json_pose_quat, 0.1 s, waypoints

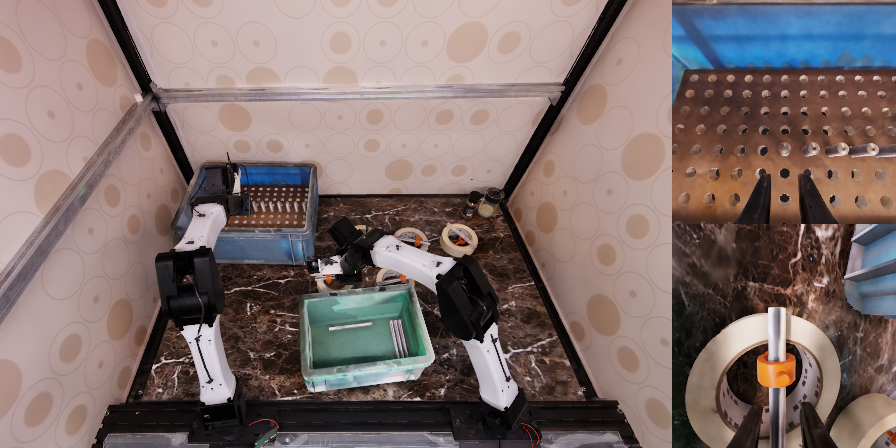R 375 53 58, 23 29 -93, 95 11 28, 25. L 571 359 158, 72 -1 -70, -1 -100 0, 22. Camera -126 66 886, 64 0 -77, -1 -100 0
{"right": {"position": [0.375, 0.053, 0.058], "rotation": [0.007, -0.637, -0.746, -0.191], "gripper": 0.025}, "left": {"position": [0.571, 0.359, 0.158], "rotation": [0.003, 0.921, -0.006, 0.390], "gripper": 0.022}}

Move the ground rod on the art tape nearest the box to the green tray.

{"right": {"position": [0.376, 0.053, 0.044], "rotation": [0.009, -0.644, -0.743, -0.182], "gripper": 0.026}, "left": {"position": [0.571, 0.358, 0.158], "rotation": [0.003, 0.923, -0.006, 0.386], "gripper": 0.021}}
